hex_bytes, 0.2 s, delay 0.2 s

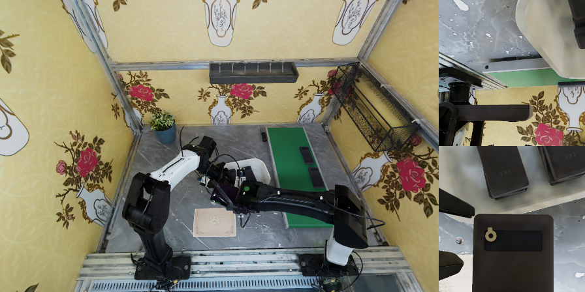R 67 740 336, 3 87 49, 100 -1 -6, 47. L 37 715 387, 72 66 -20, 27 -1 96, 19. Camera 871, -1 77 64, 100 2 0

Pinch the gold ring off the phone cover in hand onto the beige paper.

7FB8087FD800800800F7F7EC7FD819800800800C8E
